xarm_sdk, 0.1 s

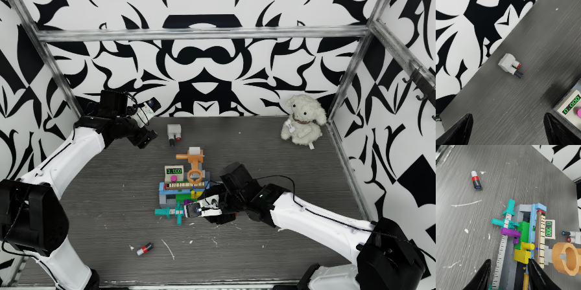R 218 -7 162, 23 69 -68, 86 19 48, 41. L 479 186 228, 67 -27 -69, -65 -66 -38, 76. Camera -130 -47 861, 64 -1 -77, -1 -100 0
right.set_servo_cartesian([217.9, -7.0, 161.8, 145.1, -33.4, 123.2])
right.set_gripper_position(387)
left.set_servo_cartesian([479.0, 186.5, 228.5, -151.3, -38.1, -63.4])
left.set_gripper_position(722)

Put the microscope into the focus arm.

right.set_servo_cartesian([209.1, 27.5, 176.0, 130.0, -35.2, 125.9])
right.set_gripper_position(386)
left.set_servo_cartesian([508.6, 179.2, 200.3, -155.5, -37.7, -50.9])
left.set_gripper_position(726)
